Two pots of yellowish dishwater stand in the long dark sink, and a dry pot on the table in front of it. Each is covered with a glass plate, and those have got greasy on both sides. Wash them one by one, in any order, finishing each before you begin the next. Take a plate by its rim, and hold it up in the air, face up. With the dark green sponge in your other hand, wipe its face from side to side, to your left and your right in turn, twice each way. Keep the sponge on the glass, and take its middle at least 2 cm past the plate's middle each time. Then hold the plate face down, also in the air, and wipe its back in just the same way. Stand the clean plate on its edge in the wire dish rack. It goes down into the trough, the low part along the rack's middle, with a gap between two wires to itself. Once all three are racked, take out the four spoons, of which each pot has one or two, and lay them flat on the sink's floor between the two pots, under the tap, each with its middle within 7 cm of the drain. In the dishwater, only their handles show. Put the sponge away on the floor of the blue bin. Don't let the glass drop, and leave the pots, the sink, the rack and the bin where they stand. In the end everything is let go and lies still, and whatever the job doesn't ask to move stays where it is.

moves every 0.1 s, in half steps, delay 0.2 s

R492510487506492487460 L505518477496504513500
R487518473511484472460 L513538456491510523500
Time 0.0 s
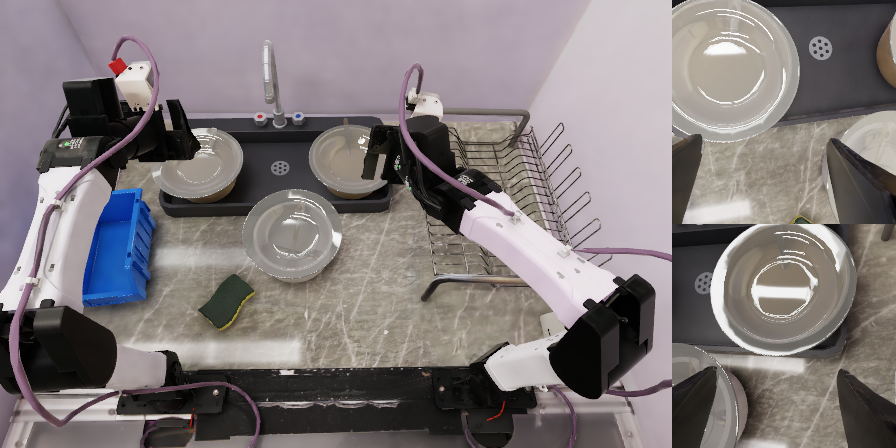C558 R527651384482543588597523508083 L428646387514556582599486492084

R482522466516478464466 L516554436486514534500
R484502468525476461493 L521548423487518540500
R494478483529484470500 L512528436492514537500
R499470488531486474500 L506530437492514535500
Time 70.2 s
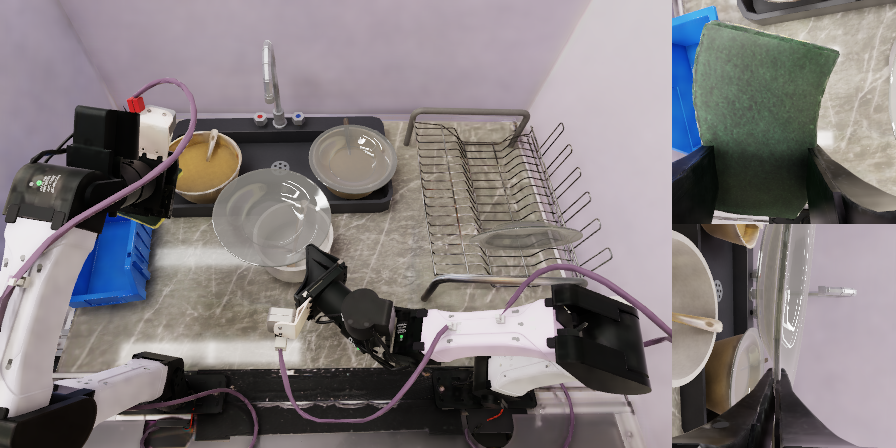C558 R487661334427508567507402520005 L426641352484572567596527494053

R496462497381500633496 L537492510503508492490
R489462493378496636496 L560486509504504487490
R480466486383492629496 L582480510502502484490
R475468481390490622496 L590472513502498482490
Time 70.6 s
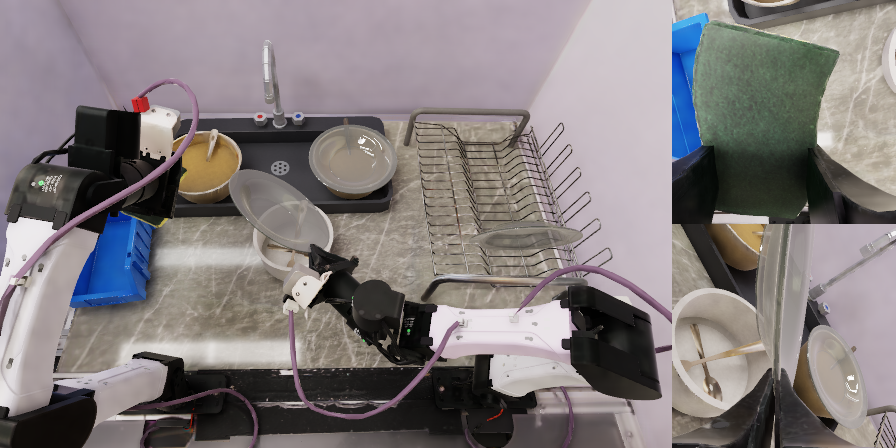C558 R489660336429502571555438556005 L429641353489572568596525489053

R475470479406488604497 L572470511502490484490
R477474479413486595497 L567476506500486484490
R479476476417484593497 L566482500498486484490
R478482472415484593497 L575482501498486484490
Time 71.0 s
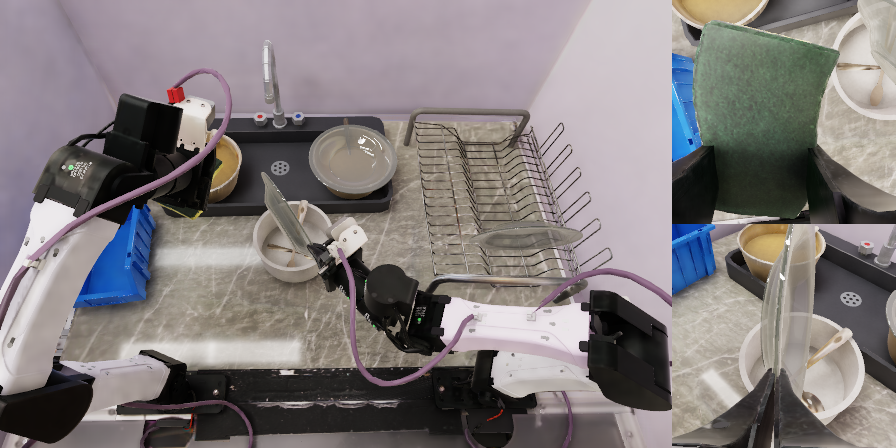C558 R490657337432500574573503568004 L444638355499572569597518483053

R480488470413482591497 L579486502499486488490
R478492466411480594497 L579492502499486490490
R476492465414478589497 L573496501499486492490
R473490459432476573497 L546496500500484496490
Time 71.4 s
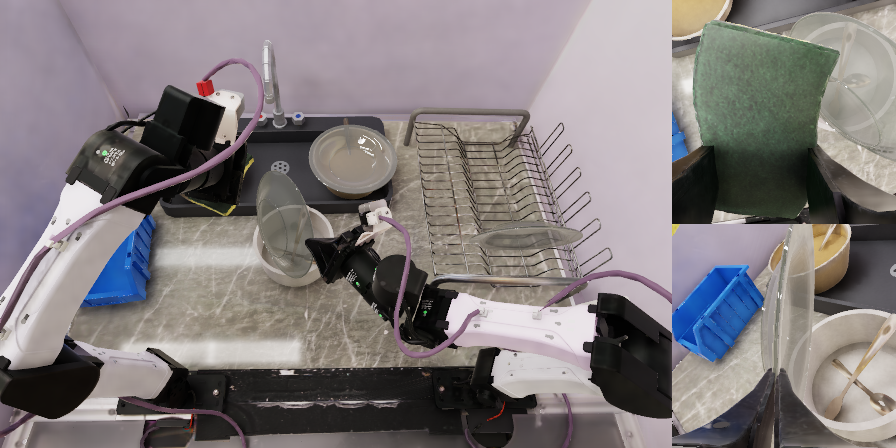C558 R491655340436499576564553555004 L459636356505572569598510483053

R471482459444476567497 L534496500500484498490
R476476467453480560497 L526496501502484500490
R481474474456484556497 L526498501502486500490
R481470478464486551497 L524500499502488502490
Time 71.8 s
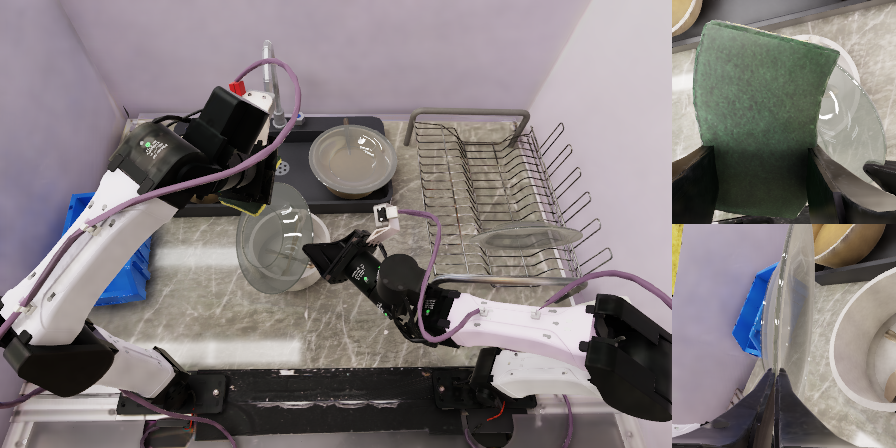C558 R491658338433503574544582536004 L469637357506573568598507484053

R484464482470488548497 L516498502502488502490
R486462486475490543497 L510494501502490502490
R489462489477492541497 L506492501502490502490
R489462489479492539497 L506492501502490502490
